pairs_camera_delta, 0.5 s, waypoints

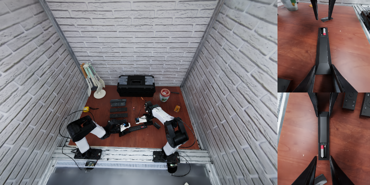R 47 279 888, -37 67 65, -25 -74 62, 33. L -91 341 910, 82 18 54, 24 75 -62, 41. Camera 932, -1 -64 -77

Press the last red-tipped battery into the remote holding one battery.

R: position x=-58 y=-90 z=+54 rotation rx=+14.6 ry=+7.1 rz=-29.4 grip=+1 | L: grip=-11
